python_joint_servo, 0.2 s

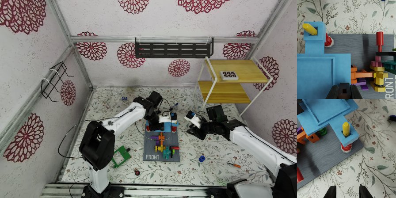R joints 16 79 51 -31 -25 -32, 298 -145 134, 34 53 -78, 83 -56 -1, 33. L joints -34 107 88 -54 25 53, 302 13 145, -2 -49 -87, -100 3 1, 14. Camera -74 76 833, 65 2 -76, 2 -100 -1
right.servo_j([0.282, 1.371, 0.882, -0.544, -0.441, -0.565])
right.gripper.move(0.033)
left.servo_j([-0.598, 1.876, 1.536, -0.950, 0.434, 0.928])
left.gripper.move(0.014)

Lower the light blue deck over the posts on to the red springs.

right.gripper.move(0.032)
left.servo_j([-0.601, 1.863, 1.504, -0.921, 0.426, 0.927])
left.gripper.move(0.000)
